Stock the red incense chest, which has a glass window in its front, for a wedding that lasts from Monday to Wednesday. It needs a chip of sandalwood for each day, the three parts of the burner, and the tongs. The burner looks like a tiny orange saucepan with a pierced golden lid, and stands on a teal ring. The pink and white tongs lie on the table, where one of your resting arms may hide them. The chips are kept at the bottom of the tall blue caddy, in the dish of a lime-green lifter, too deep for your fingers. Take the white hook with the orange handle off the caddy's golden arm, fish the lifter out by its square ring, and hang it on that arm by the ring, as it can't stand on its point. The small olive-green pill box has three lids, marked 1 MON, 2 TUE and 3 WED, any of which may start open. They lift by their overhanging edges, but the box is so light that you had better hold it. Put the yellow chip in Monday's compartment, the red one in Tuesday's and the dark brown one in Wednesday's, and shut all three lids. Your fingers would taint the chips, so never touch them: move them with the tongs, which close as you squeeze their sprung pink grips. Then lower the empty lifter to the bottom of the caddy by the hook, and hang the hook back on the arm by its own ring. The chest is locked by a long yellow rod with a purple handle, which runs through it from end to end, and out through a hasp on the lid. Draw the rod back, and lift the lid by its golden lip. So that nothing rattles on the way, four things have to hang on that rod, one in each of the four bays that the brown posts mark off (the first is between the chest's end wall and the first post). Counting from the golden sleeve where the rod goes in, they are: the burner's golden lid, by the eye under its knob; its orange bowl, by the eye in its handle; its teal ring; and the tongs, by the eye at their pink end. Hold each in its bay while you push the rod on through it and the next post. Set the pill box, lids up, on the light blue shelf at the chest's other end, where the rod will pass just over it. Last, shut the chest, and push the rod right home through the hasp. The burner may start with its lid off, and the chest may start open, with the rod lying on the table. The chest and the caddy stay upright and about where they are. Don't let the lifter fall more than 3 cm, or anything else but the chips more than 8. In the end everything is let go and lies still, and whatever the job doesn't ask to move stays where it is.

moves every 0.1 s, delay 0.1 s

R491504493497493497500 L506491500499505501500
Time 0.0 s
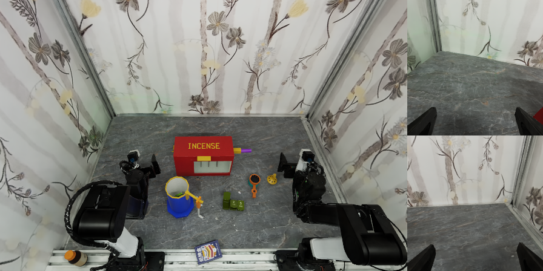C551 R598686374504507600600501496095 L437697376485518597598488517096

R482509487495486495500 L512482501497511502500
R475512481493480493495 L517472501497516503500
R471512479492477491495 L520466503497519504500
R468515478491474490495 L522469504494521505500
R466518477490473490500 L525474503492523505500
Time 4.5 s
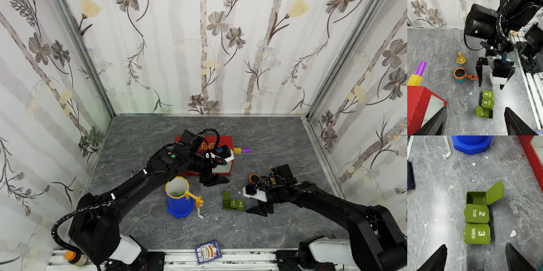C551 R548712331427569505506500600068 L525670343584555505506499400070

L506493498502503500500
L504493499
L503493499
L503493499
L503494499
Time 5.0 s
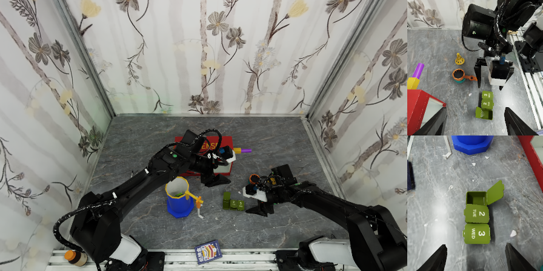C551 R548712331427569505506500600068 L526670342583555504505500400070

L503495499
L501498499
hold
hold
hold
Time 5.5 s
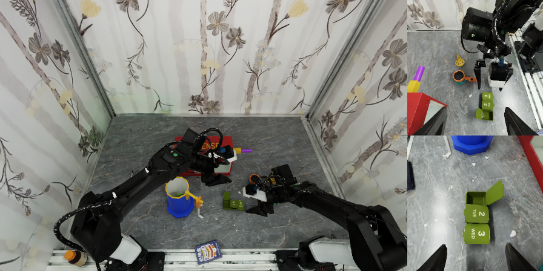C551 R548712331427569505506500600068 L527669342583555503503501400070

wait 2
R495506501
R491512501
R491512501
R493515500
R496517500
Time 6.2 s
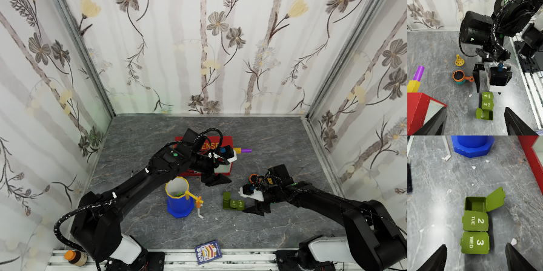C551 R544713332426567504504498600068 L527669342583555503503501400070

R497519498499502497500
R499518497498502497500
R501517497499502497500
R503518497499503497500
R504520496498503496500
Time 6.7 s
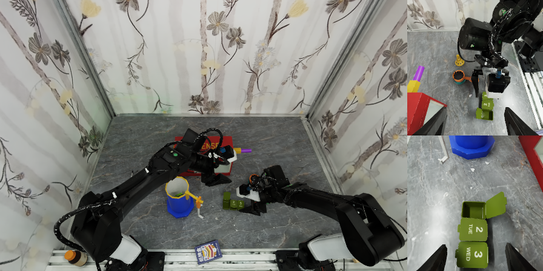C551 R542716333426567504504498600068 L527669342583555503503501400070

R504520496498502496500
R504517497499502497500
R505515496499502497500
R505512495499502497500
R505511495498502497500
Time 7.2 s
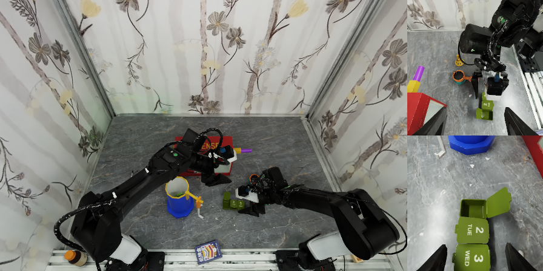C551 R541718333426567505504498600068 L527669342583555503503501400070

R505511495498502496500
R506511494497502496500
R505510495498502497500
R504507497498501498500
R502503499
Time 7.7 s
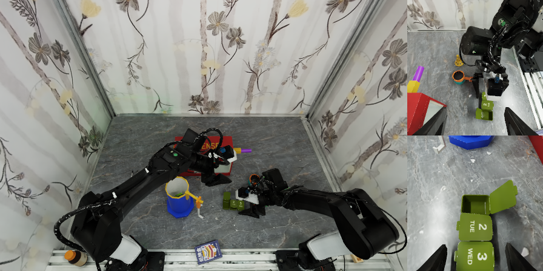C551 R542721332427568505506499600068 L527669342583555503503501400070

hold
hold
R500499501501500500468
R500499501501500500468
R500499501501500500482
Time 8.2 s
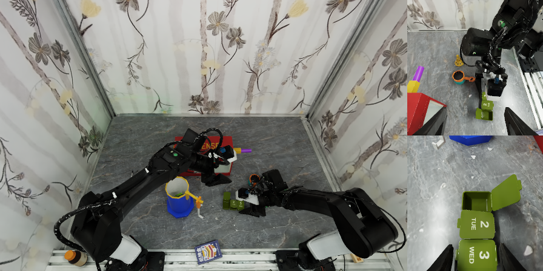C551 R542721331428569504506500600047 L527669342583555503503501400070

R500499500500500500495
R500499500500500500495
R500499500500500500495
R500499500500500500505
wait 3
R500486500
R500473501
R503461504
R505455508501498501500
